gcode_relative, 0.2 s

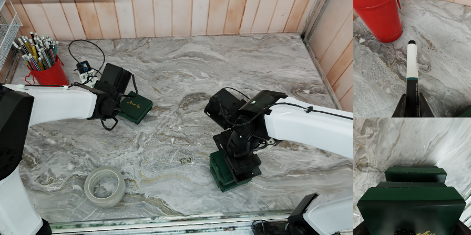R 173 -162 74, 3 3 -100, -95 -31 -4, 84. L 410 214 71, 65 40 -65, 49 -87 -5, 17. Camera -110 1 719, 56 -4 -83, -6 -100 1

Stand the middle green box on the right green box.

T1 G91 G1 X-0.5 Y-0.4 Z-4.3 A-0.8 B0.6 C-0.2 S79.8
T2 G91 G1 X-37.5 Y-36.2 Z1.0 A0.0 B0.0 C-6.9 S11.4
